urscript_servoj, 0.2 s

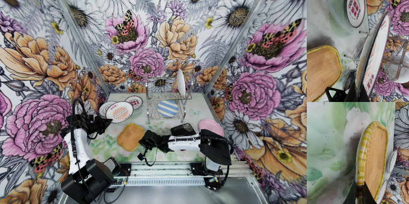R joints 70 107 57 8 -2 -85, 163 146 71, 23 71 -66, 31 59 74, 10. L joints 41 66 57 -62 57 -27, 253 339 229, 67 -53 -51, 46 -24 85, 6. Camera -65 57 796, 65 -1 -76, -1 -100 0
servoj([1.2143, 1.8593, 0.9920, 0.1468, -0.0372, -1.4890]) # right
rq_move(227) # right
servoj([0.7167, 1.1493, 0.9892, -1.0897, 0.9958, -0.4680]) # left
rq_move(240) # left

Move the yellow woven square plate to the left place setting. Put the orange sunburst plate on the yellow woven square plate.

servoj([1.0765, 2.0182, 1.2163, 0.1472, -0.4755, -1.7605]) # right
rq_move(255) # right
servoj([0.7174, 1.1408, 0.9907, -1.0484, 0.9874, -0.4652]) # left
rq_move(255) # left
